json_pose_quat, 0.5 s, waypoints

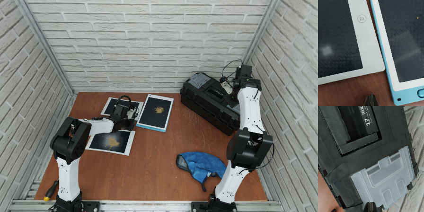R 451 -442 251, 44 -27 -86, 35 -83 44, 0. L 467 109 21, 57 -26 -78, -42 -91 0, 0. Camera -122 -56 891, 64 0 -77, 0 -100 1
{"right": {"position": [0.451, -0.442, 0.251], "rotation": [0.188, 0.937, 0.224, 0.191], "gripper": 0.000}, "left": {"position": [0.467, 0.109, 0.021], "rotation": [0.071, 0.922, -0.202, 0.324], "gripper": 0.000}}

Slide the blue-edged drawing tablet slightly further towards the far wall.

{"right": {"position": [0.411, -0.543, 0.240], "rotation": [0.250, 0.841, 0.449, 0.171]}, "left": {"position": [0.467, 0.105, 0.013], "rotation": [0.072, 0.918, -0.196, 0.338]}}
